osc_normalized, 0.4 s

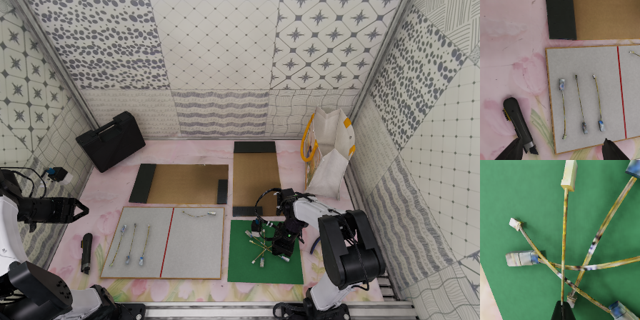R 187 -203 29, -25 30 -92, 89 -31 -34, 1. L 236 400 229, 42 -25 -87, -11 -97 22, 63. Camera -116 -79 896, 63 0 -77, 0 -100 0

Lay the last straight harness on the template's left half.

[-0.008, -0.002, 0.272, 0.086, -0.377, 0.001, 1.00, 0.000, 0.000, 0.000, 0.000, 0.000, 0.000, -0.31]
